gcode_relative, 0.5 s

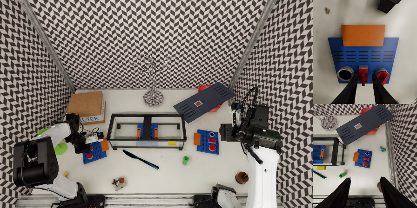R 235 -345 269, 58 0 -82, 0 -100 0, 65. L 263 337 38, 6 -13 -99, -93 -36 -1, 30. Camera -119 -37 889, 63 0 -78, 0 -100 -1

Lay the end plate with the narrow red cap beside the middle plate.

T1 G91 G1 X0.0 Y0.0 Z0.0 A0.0 B0.0 C0.0 S65.8
T2 G91 G1 X-0.1 Y0.0 Z-11.3 A0.0 B0.0 C0.0 S30.0
